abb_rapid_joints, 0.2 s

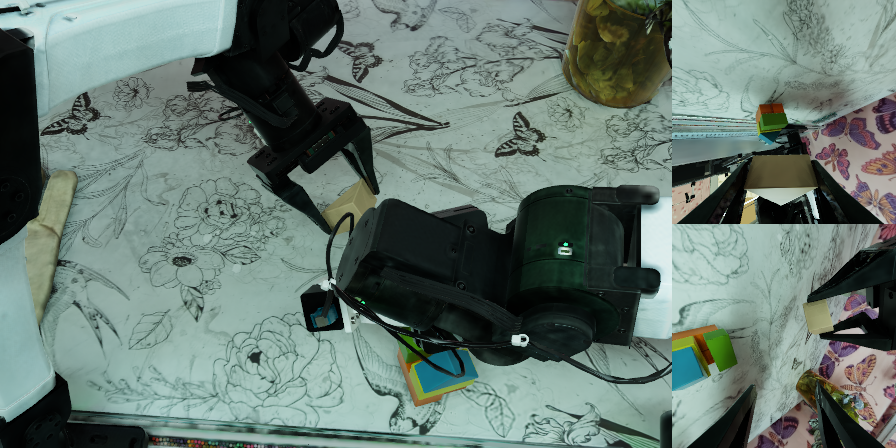R joints 80 75 60 -54 38 -36, 151 -52 181, 65 16 -74, 70 25 67, 57. L joints -34 106 85 -67 40 -72, 232 21 147, -33 -56 -76, 66 -71 24, 60. Camera -158 12 701, 55 3 -83, 6 -100 1
T_ROB_R: MoveAbsJ [79.8,75.1,60.1,-54.4,37.9,-35.8], vmax, fine, tool0;
T_ROB_R: g_MoveTo 57.2;
T_ROB_L: MoveAbsJ [-33.8,106.1,85.1,-66.8,40.2,-72.1], vmax, fine, tool0;
T_ROB_L: g_MoveTo 59.9;

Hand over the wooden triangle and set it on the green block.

T_ROB_R: MoveAbsJ [77.7,71.8,57.2,-44.4,37.3,-56.5], vmax, fine, tool0;
T_ROB_R: g_MoveTo 56.3;
T_ROB_L: MoveAbsJ [-34.2,106.8,85.8,-65.9,43.3,-72.8], vmax, fine, tool0;
T_ROB_L: g_MoveTo 19.0;
